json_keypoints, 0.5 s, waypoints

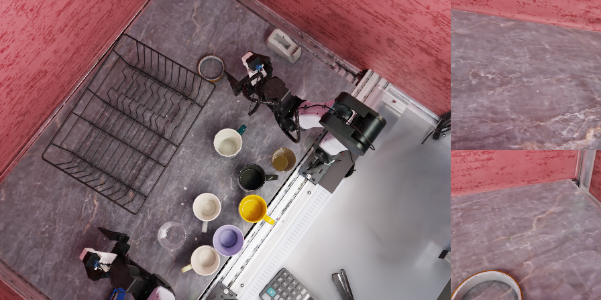R 368 -347 117, 95 -22 -23, -24 -97 -3, 94. L 385 326 100, 95 9 -31, 12 -99 11, 94. Camera 138 38 1352, 9 -12 -99, -80 -60 0
{"right": {"points": [254.6, -320.1, 144.7, 381.8, -291.2, 119.0, 354.8, -402.3, 115.2]}, "left": {"points": [271.2, 315.9, 137.7, 391.9, 269.7, 106.4, 377.8, 382.6, 94.4]}}

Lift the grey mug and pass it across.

{"right": {"points": [254.2, -269.0, 212.1, 368.9, -226.5, 160.1, 351.7, -339.5, 155.6]}}
